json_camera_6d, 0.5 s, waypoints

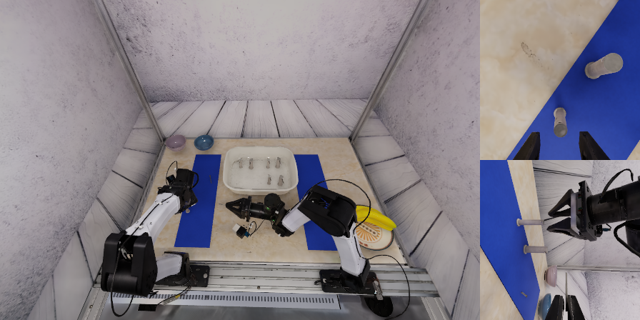R -44 186 820, -97 -13 19, -5 -66 -75, 2. L -244 186 872, -23 30 93, 83 -44 34, 32. Camera 862, -4 -65 -76
{"right": {"position": [-0.044, 0.186, 0.820], "rotation": [-0.221, 0.736, -0.640, -0.054, -0.665, -0.745], "gripper": 0.002}, "left": {"position": [-0.244, 0.186, 0.872], "rotation": [-0.510, -0.848, 0.147, 0.830, -0.439, 0.345], "gripper": 0.032}}

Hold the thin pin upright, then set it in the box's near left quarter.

{"right": {"position": [-0.044, 0.186, 0.820], "rotation": [-0.221, 0.737, -0.639, -0.053, -0.663, -0.746], "gripper": 0.000}, "left": {"position": [-0.249, 0.184, 0.877], "rotation": [-0.536, -0.838, 0.101, 0.800, -0.467, 0.376], "gripper": 0.033}}
